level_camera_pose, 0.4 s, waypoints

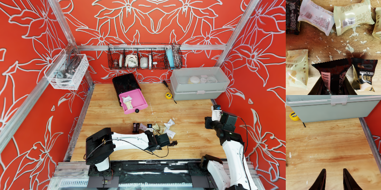R 429 714 387, 7 64 76, 100 0 -9, 31. L 38 824 273, -1 92 40, 100 1 1, 28. Camera 874, 0 77 64, 100 1 0
R607678347507564576600500491031 L510706318499592540600501501028

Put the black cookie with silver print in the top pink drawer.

R607678347507564576600499491030 L510703318500592540600500500026
